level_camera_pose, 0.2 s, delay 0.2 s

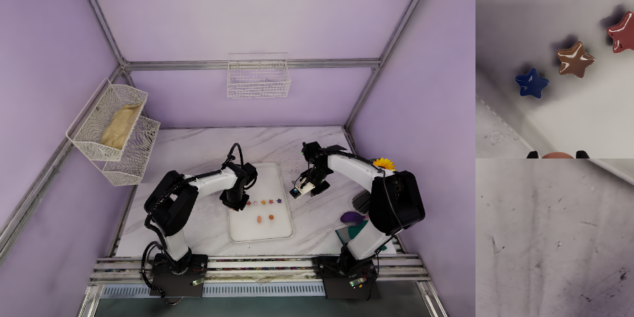R 293 781 427, 0 100 0, -52 0 85, 40. L -25 808 367, -3 100 -3, 89 2 -45, 20. Camera 861, -1 79 61, 100 1 0
R573695357500600500448500585040 L494702342497600497589502455020

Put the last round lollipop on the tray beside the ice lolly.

L501701337499600499600501497017
